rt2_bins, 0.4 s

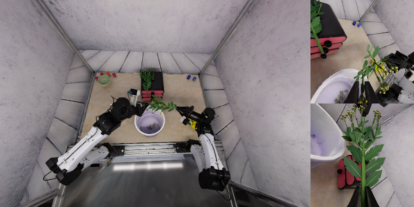R 247 -191 253, 51 86 -7, 50 -22 84, 7. L 254 27 316, 50 -75 -43, -47 -65 59, 7. Camera 3 18 900, 40 -8 -91, -5 -100 6

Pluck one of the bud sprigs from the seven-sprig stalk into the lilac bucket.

0 128 128 128 128 128 128 255 116 147 140 133 118 121 234
